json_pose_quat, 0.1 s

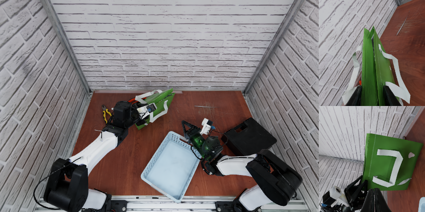R 344 -64 198, 85 52 6, 12 -9 -99, 0. L 413 120 229, 77 -54 -33, -61 -49 -62, 30. Camera -103 59 886, 63 0 -78, 1 -100 1
{"right": {"position": [0.344, -0.064, 0.198], "rotation": [0.608, -0.622, 0.292, -0.398], "gripper": 0.000}, "left": {"position": [0.413, 0.120, 0.229], "rotation": [0.029, -0.642, 0.504, -0.577], "gripper": 0.030}}

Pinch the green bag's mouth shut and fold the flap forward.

{"left": {"position": [0.375, 0.099, 0.240], "rotation": [-0.009, -0.658, 0.481, -0.580], "gripper": 0.020}}
